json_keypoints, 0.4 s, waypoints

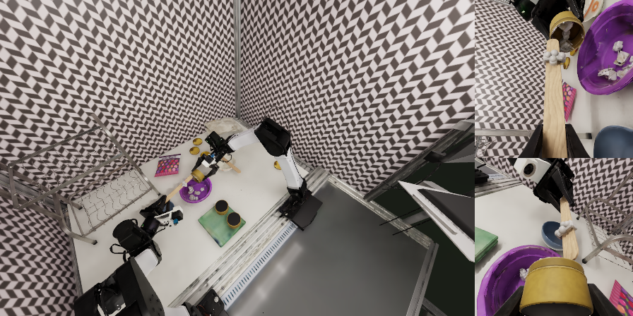R 399 -30 130, -6 96 -27, 89 17 42, 62. L 383 151 148, 59 -79 -15, -32 -6 -95, 19. Camera -33 141 765, 45 -45 -77, -71 -71 0
{"right": {"points": [406.0, -145.6, 161.6, 362.5, -37.1, 112.5, 435.8, -23.2, 146.7]}, "left": {"points": [312.1, 246.4, 166.7, 376.8, 150.3, 129.6, 389.5, 152.5, 166.9]}}

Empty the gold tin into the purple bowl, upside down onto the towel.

{"right": {"points": [407.1, -146.6, 162.4, 381.6, -34.6, 121.9, 418.5, -27.6, 139.6]}, "left": {"points": [309.5, 229.2, 154.4, 378.2, 134.6, 125.6, 385.4, 136.3, 144.1]}}
